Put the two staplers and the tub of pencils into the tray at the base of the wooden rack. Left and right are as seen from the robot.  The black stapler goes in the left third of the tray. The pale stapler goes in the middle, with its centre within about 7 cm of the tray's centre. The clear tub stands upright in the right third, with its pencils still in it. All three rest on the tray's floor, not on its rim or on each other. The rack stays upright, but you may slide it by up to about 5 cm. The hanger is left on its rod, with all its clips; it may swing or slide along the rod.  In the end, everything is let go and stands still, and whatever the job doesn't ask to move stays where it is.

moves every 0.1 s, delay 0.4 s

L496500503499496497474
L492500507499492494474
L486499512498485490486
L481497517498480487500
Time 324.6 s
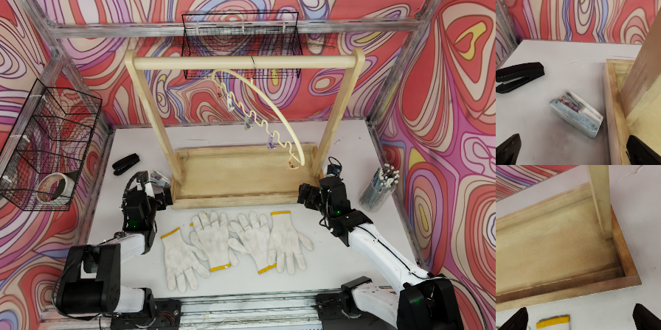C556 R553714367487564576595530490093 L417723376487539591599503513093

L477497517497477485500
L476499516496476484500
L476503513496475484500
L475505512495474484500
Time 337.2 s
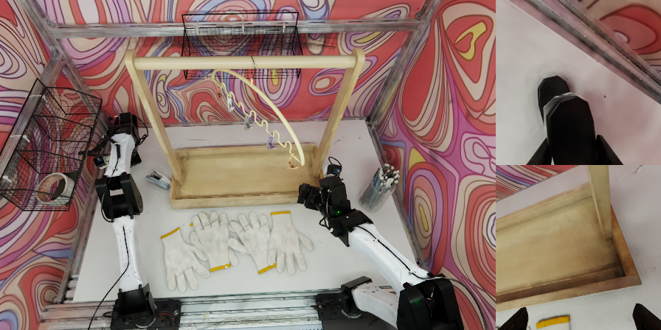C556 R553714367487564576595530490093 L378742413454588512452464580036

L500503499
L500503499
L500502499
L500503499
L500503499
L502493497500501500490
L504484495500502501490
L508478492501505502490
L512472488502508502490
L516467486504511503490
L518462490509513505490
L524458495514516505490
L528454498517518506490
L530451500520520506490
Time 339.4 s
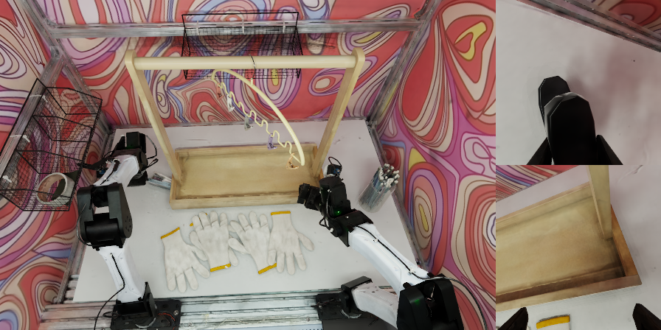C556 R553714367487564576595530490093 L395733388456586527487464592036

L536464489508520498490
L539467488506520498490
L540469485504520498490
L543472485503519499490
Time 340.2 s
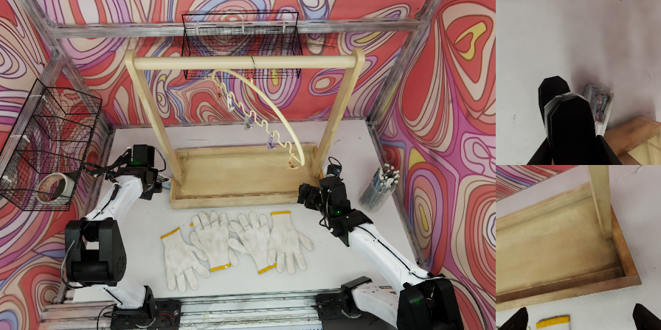C556 R553714367487564576595530490093 L413722375471587540519464591036

L538478498505511501490
L546474500506512502490
L538472505509509501490
L535473510509508502490
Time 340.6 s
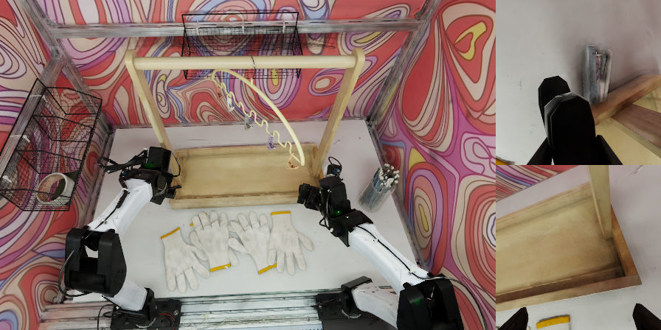C556 R553714367487564576595530490093 L426720370476589539536471589036

L535478511508508503490
L541480513507510504490
L536482512507508503490
L535483516507509502490
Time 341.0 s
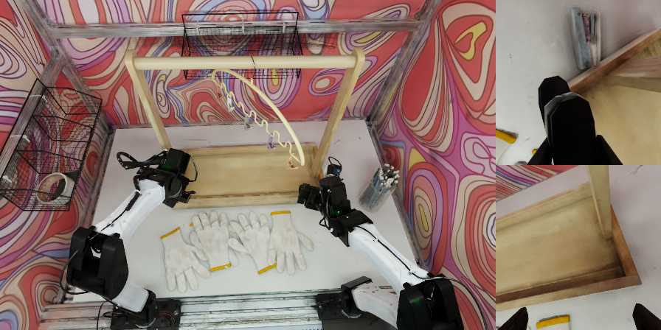C556 R553714367487564576595530490093 L440718367481590540550474583036

L535484519506511502490
L538485522506513503490
L536490529503518502490
L531495535501522501490
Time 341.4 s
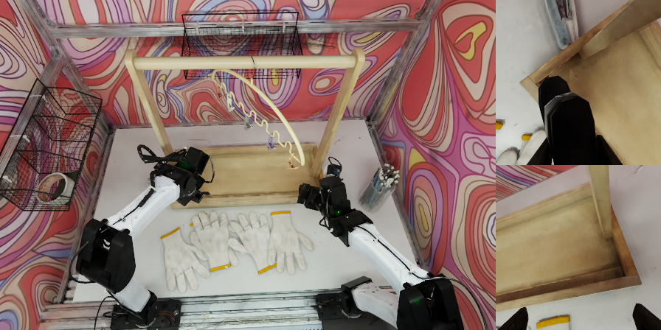C556 R553714367487564576595530490093 L450718369481589541559477577036

L519502541499523498490
L511508542498523496490
L506506537499519495490
L507506533502516494490
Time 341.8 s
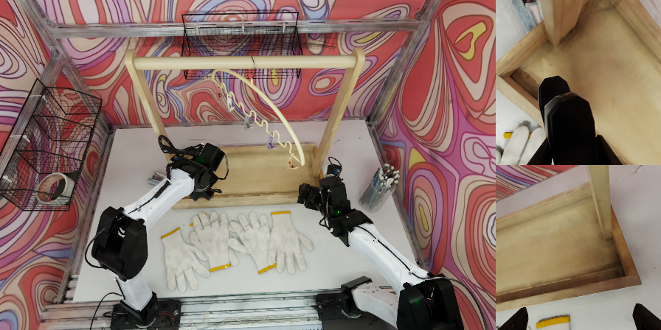C556 R553714367487564576595530490093 L460719374483590540571483569036

L510503528504514493490
L511502526505511492490
L509500525506509492490
L510496525507507493490
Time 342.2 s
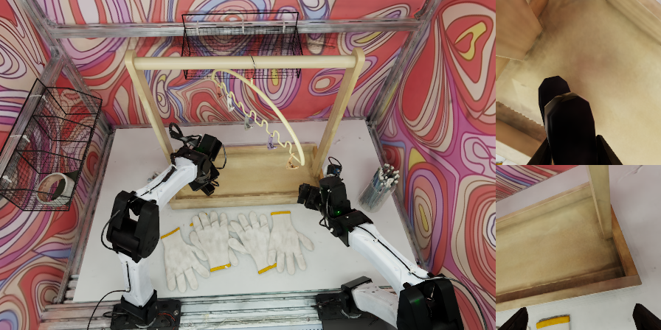C556 R553714367487564576595530490093 L459728383489594532583491555036

L511493522509505493490
L511491520509504494490
L511491519509502494490
L509494517508502495490
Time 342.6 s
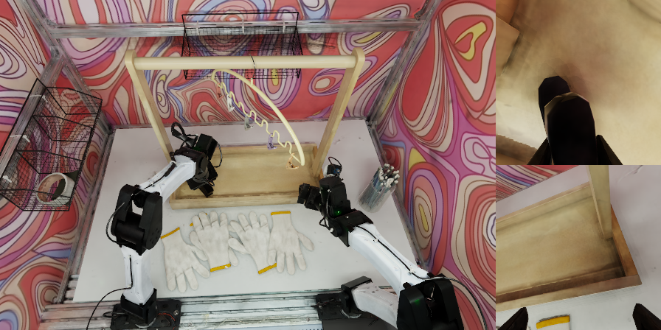C556 R553714367487564576595530490093 L458734386494596528587491548036

L508497516508501495490
L507498515508501495490
L507497513507501495490
L506497511506500496490
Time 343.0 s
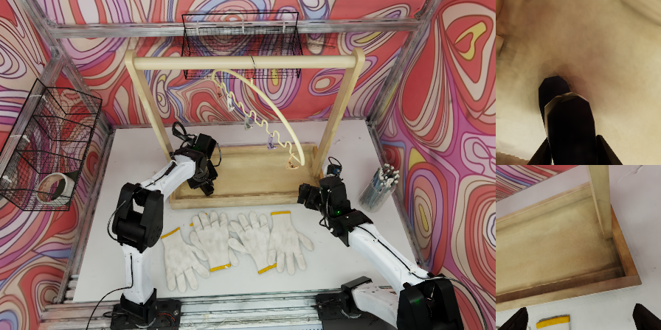C556 R553714367487564576595530490093 L459736388496596529588489545036

L506497510506500496490
L506496510505500496490
L506497509505500496490
L506496509505500496490
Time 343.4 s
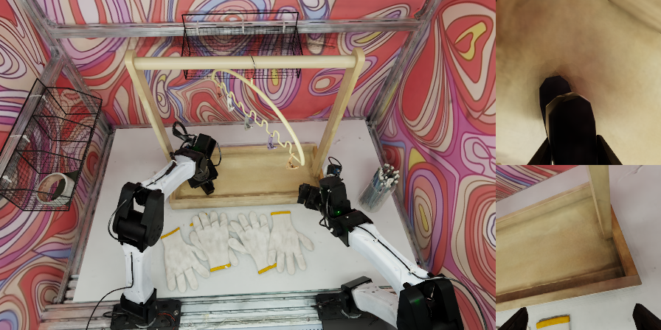C556 R553714367487564576595530490093 L459736389497595531589488545036

L506497509505500496490
L506497509505500496490
L506497509505500496490
L506497509505500496490
L506496509505500496490
L505497508505500497490
L504497506504500497490
L503497505503500498490
L503497504503500498490
L503497504503500498490
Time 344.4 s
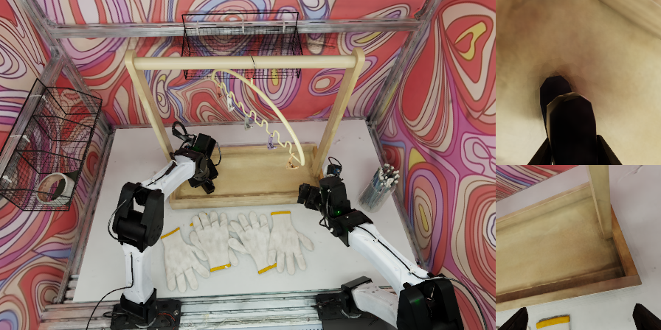C556 R553714367487564576595530490093 L460736390499594533589486544035

L502497504503500498490
L502495503503500499538
L502494503502500499538
L502481498503500499532
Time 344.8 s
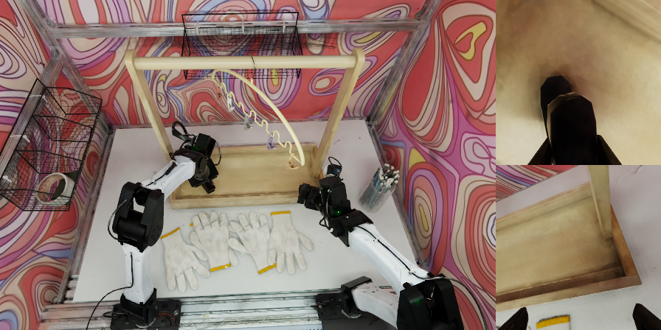C556 R553714367487564576595530490093 L460736390499594533588485544035

L503468494503499500500
L505454478505498501500
L507439464509496503500
L502442457512493503500
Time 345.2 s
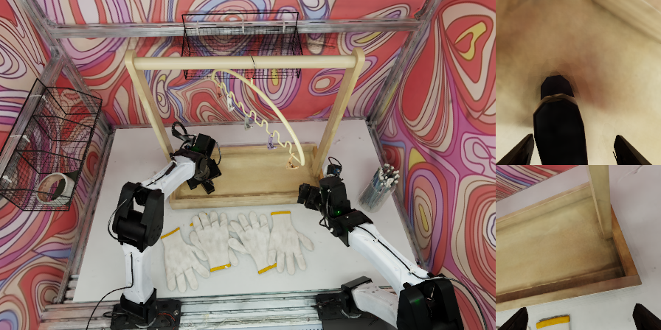C556 R553714367487564576595530490093 L460736390500594533588485544072

L496456455512490503500
L487474457510487503500
L488485474507489502500
L478486485508488499500
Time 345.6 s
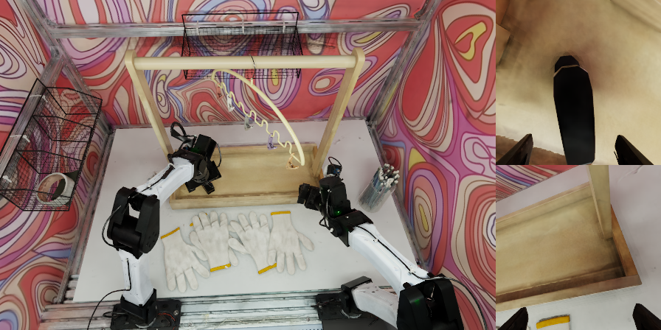C556 R553714367487564576595530490093 L461729383497594534588486545072

L470484492509487496500
L461484489509486495500
L471481496509489495500
L472483504509490494500
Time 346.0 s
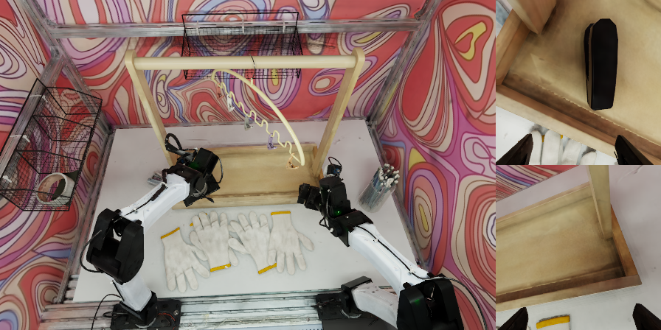C556 R553714367487564576595530490093 L459724369491592538585487551072

L470487509508491492500
L462491509506490491500
L472489508506493492500
L478488512506497493500
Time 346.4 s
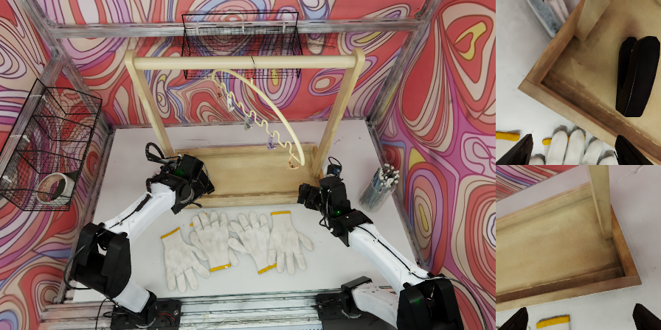C556 R553714367487564576595530490093 L448723365489592538579484560072

L477490516506498492500
L470492518505497492500
L476492515505497494500
L480495519504499494500
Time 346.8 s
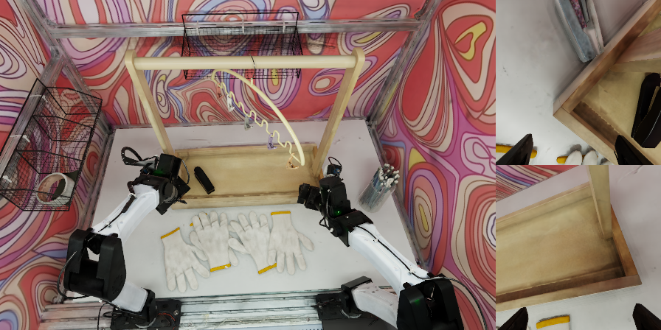C556 R553714367487564576595530490093 L436724366489592538569480569072

L479496525504499493500
L474495531505498493500
L478490528506498495500
L486486534507498495500
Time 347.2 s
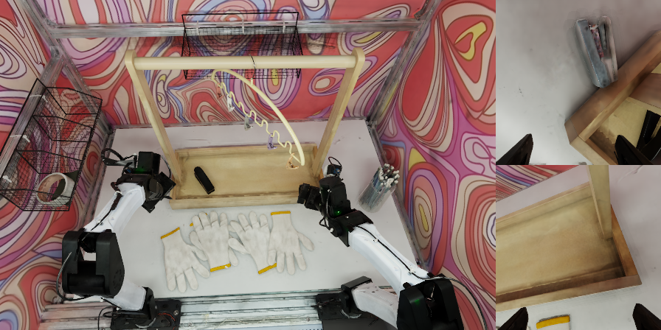C556 R553714367487564576595530490093 L425725368492592537563476574072

L492485539507497495500
L492486541506496495500
L491488534505495495500
L494487522504496496500
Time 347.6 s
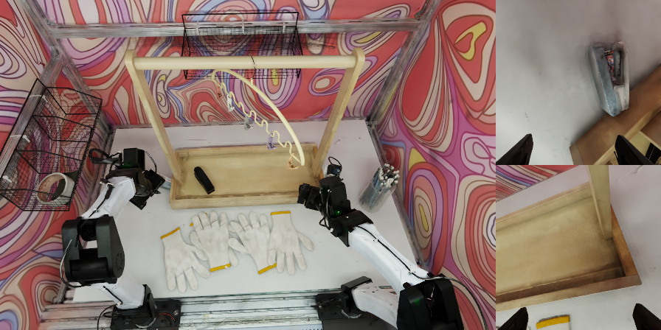C556 R553714367487564576595530490093 L415729373495594535557474578072

L502489518504496497500
L507491516504496498500
L508493517504496498500
L507493516504497498500
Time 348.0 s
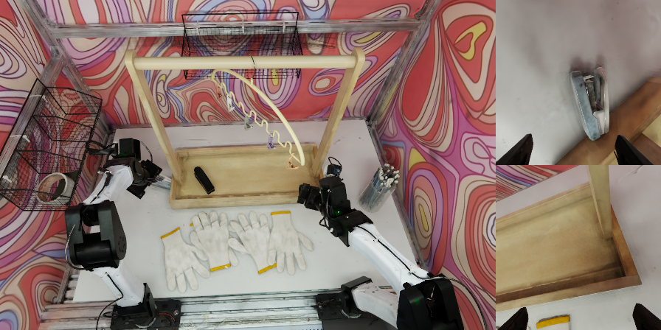C556 R553714367487564576595530490093 L412729383498593537554470579072

L508491517505498499500
L509489518505498499500
L509489519506498500500
L508489519506498500500
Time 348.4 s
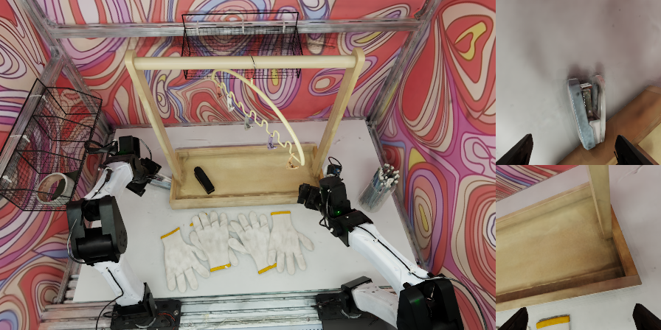C556 R553714367487564576595530490093 L412731386498593536550470581072

L506489516506498500500
L504487515506498500500
L503485513506498501500
L503485513506499501500
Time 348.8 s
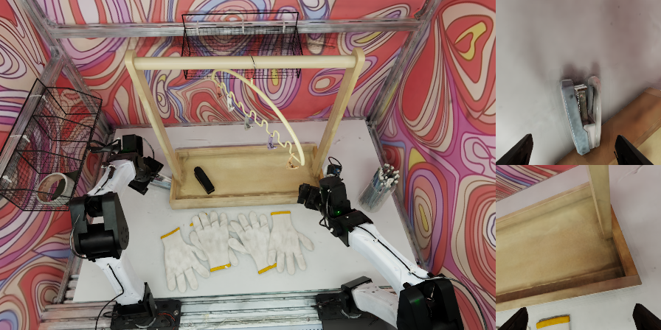C556 R553714367487564576595530490093 L414732388499594535549470582072

L503485513506499501500
L503485512506499501500
L503485512506499501500
L503486512505500501500
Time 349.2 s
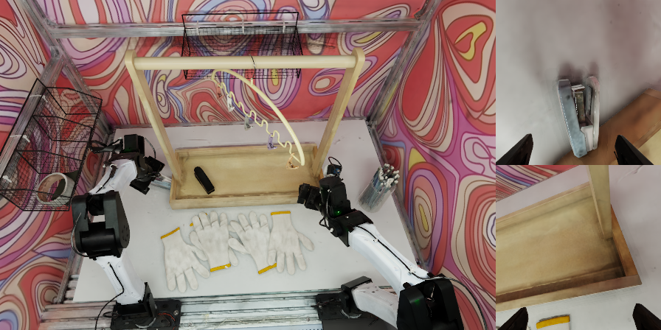C556 R553714367487564576595530490093 L414732388499593535548469582072

L503486512505500501500
L503486512505500501500
L503487510505499501500
L503487510505499501500
L503488508504500501500
L502489508504499501500
L501489508504499501500
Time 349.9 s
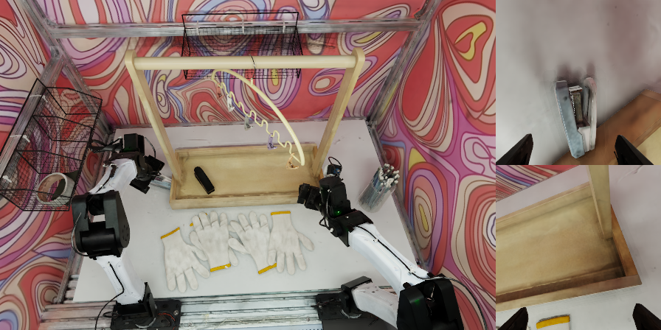C556 R553714367487564576595530490093 L414732389499593536547469582072

L501490507504499501500
L501490507504500501500
L501490507504500501500
L501490507504500501500
L501490507504499501500
L501490507504499501500
L501490506504500501500
L501490506503500501500
L501491506503500501500
L501491506503500501500
L501492505503500501500
L501493504
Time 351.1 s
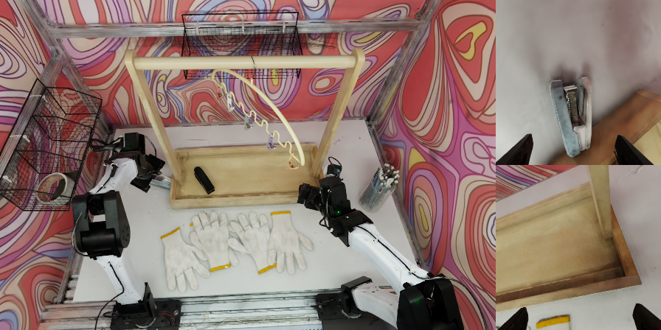C556 R553714367487564576595530490093 L414731390499593537547468582072

L501493504
L501502506498500502500
L502512508494501502500
L502520508493501502500
L502524503493501502500
L501520498494501502500
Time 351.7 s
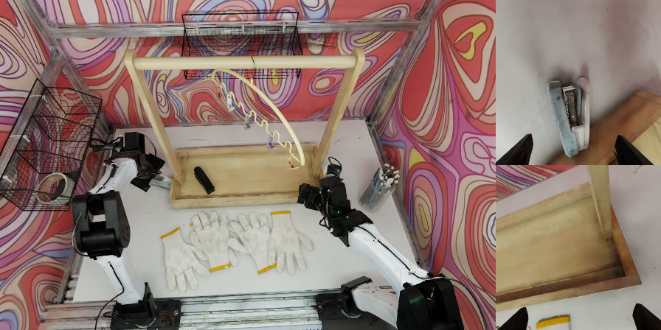C556 R553714367487564576595530490093 L414730391499593538547467582072

L500513501497501502500
L500506503
L500504504
L500503505
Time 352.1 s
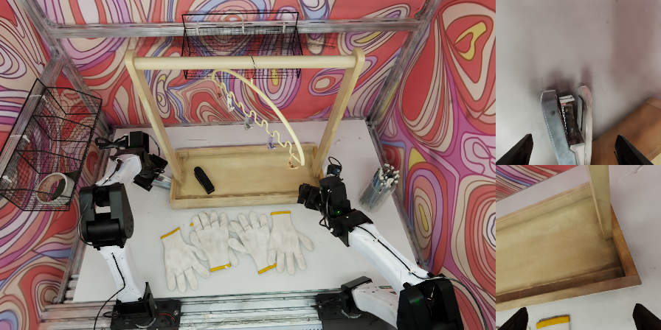C556 R553714367487564576595530490093 L415738393499595531548473584072

L500505505
L500507505
L500508503
L500508502
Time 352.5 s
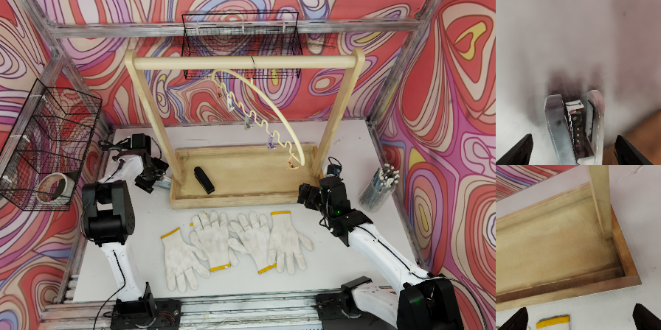C556 R553714367487564576595530490093 L415741393499596529548475584072

L501505500
L501504499
L501504498
L501504498
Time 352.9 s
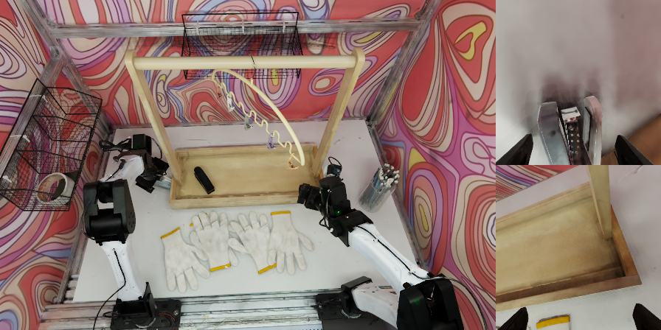C556 R553714367487564576595530490093 L415743394499595530548474584072

L501504497
L501504497
L501504497
L501504497
L501504497
L501504497
L500503498
L500502499
hold
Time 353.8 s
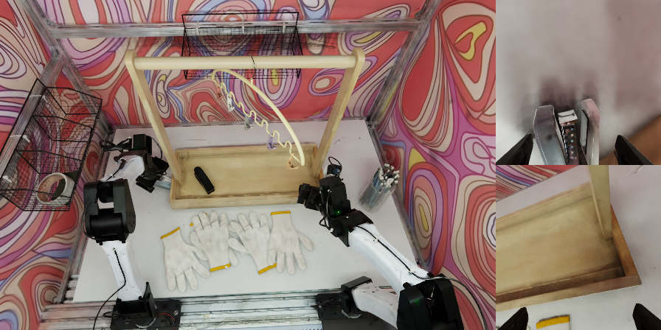C556 R553714367487564576595530490093 L415743395498595531548474584072

hold
L500501499499500500460
L500501499499500500460
L500501499499500500460
L500501498499500500460
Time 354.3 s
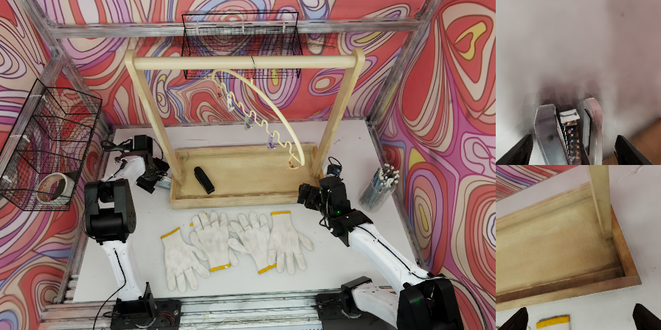C556 R553714367487564576595530490093 L415744394498595530549475584072

L500501498499500500460
L500501498499500500460
L500501498
L500501498
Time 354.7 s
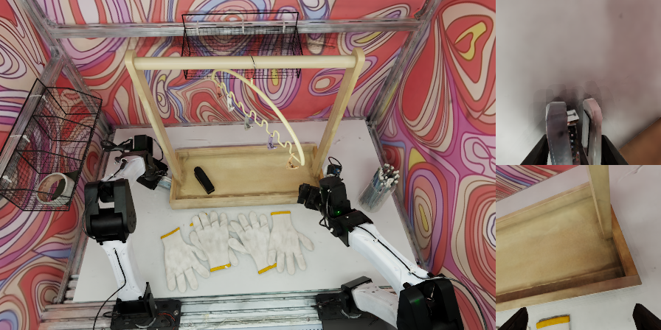C556 R553714367487564576595530490093 L415744394497595530549475583043

L500501498
L500501498
L500501498
L500501498
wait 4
L498489498
L497477498500501501490
L487461490501504504490
L477447485505506507490
L473442479509510510490
L470443476513512513490
L473455478513512513490
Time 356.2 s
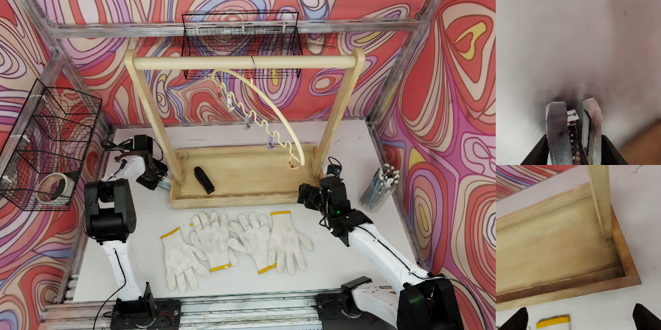C556 R553714367487564576595530490093 L415743393497596527550478584043

L487463479513514512490
L499465481514516512490
L503465487514515510490
L513462492515514509490
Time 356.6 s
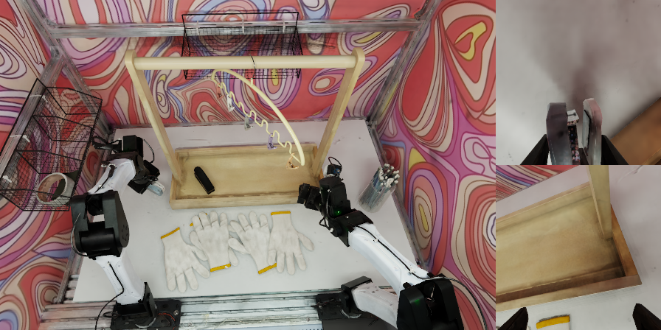C556 R553714367487564576595530490093 L408731381491595529561482577043

L523462497516514507490
L532465494515514506490
L523469498513510504490
L523469501513508503490
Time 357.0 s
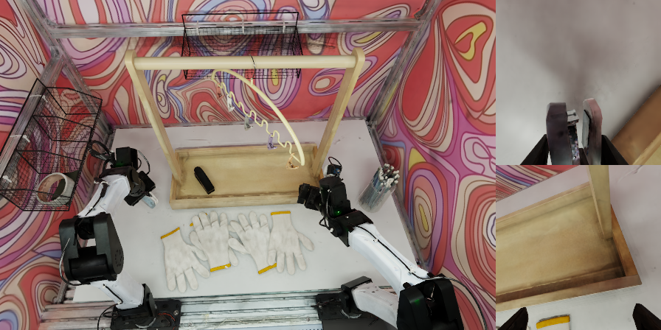C556 R553714367487564576595530490093 L409728371488594533572485568043

L527470500512508503490
L535471496511510502490
L529473498510507501490
L527473500510506500490
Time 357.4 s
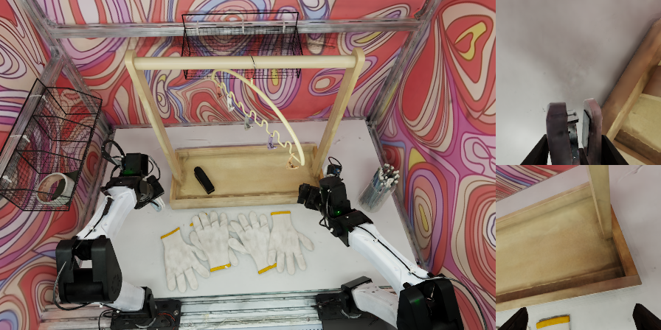C556 R553714367487564576595530490093 L419721366489590541582485555043

L529474500510506499490
L537471500510508499490
L530472502511506498490
L530470508511507497490
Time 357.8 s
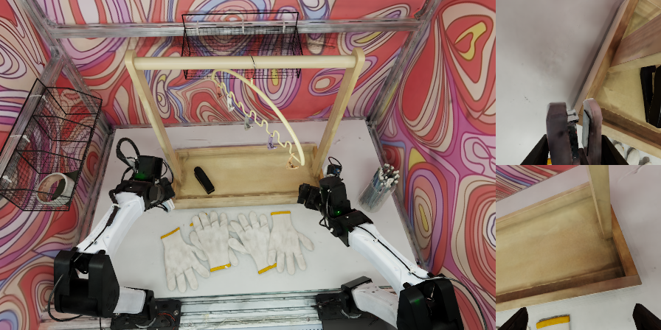C556 R553714367487564576595530490093 L430718364491589545589487543043

L533467513513508495490
L540464516514510495490
L533466517513508494490
L532468527513510493490
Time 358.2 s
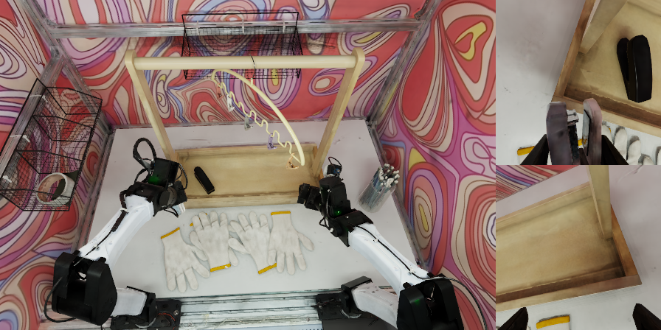C556 R553714367487564576595530490093 L441717361496589546594488532043

L533471535513513492490
L535473536513514491490
L537474541513517490490
L539474545512519489490
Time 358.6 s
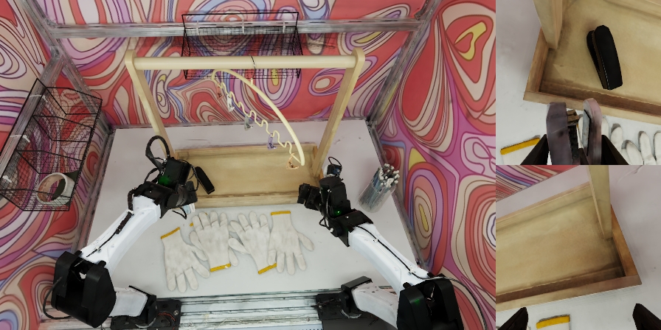C556 R553714367487564576595530490093 L450713362501587549597486522043

L538474547512519489490
L540478546510519489490
L540481544508519490490
L540482544506519491490
